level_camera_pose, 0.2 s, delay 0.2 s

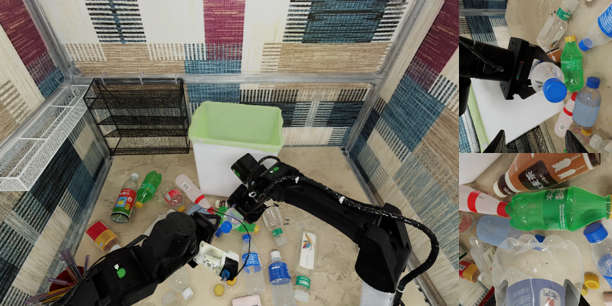R 34 656 389, -36 92 14, 74 38 -56, 51. L -35 548 281, 49 54 69, -35 84 -40, 52. Camera 804, 1 71 70, 100 -1 0
R508664347464592514574538444051 L491637320549554569465584460052

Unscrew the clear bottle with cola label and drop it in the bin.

R513658349463591520558540429009 L494637322552551569446582480054
